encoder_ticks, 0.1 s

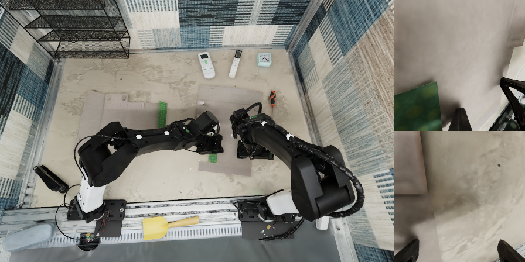R joints 22 89 48 -60 19 31, 200 -287 32, -8 -38 -92, -11 -91 39, 83. L joints -55 122 76 -10 26 -57, 224 -148 16, -9 -66 -75, -8 -74 66, 0. Camera -11 -49 807, 37 0 -93, 1 -100 1
2295,3063,2594,1362,2269,2396,83,1419,3438,2917,1932,2345,1402,0

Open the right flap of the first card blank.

2298,3066,2596,1351,2301,2394,84,1418,3453,2901,1909,2329,1403,1
